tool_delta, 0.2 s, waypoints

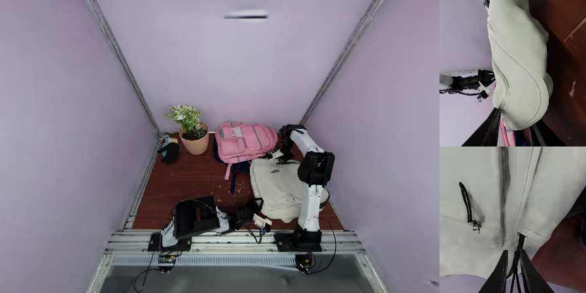R 392 711 466, 4 98 -17, -16 18 97, 17. L 208 726 222, 76 28 58, -23 96 -15, 35. Camera 790, -1 77 64, 100 1 0

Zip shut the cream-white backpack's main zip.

R486505485494495500490 L498514500494499503465
